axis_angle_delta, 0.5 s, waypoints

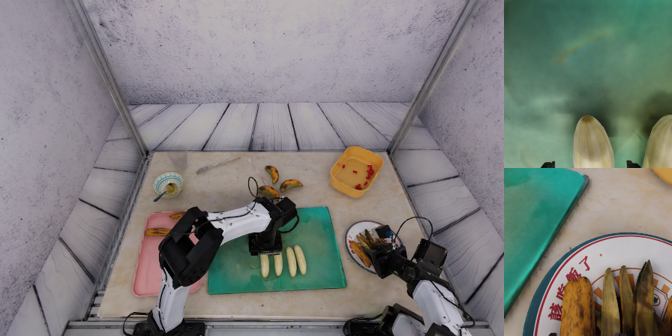R 234 -315 76, 73 32 -61, 43 -90 4, 29. L 236 31 47, -2 2 -100, 6 -100 -2, 38. Camera -133 63 888, 66 1 -75, 0 -100 -1

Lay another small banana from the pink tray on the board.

right position: 3.1 12.9 3.4; rotation: 0.60 -0.80 -0.03 7.2; gripper: 3.2
left position: -3.7 13.6 4.7; rotation: -0.02 0.00 -1.00 36.0; gripper: 3.9
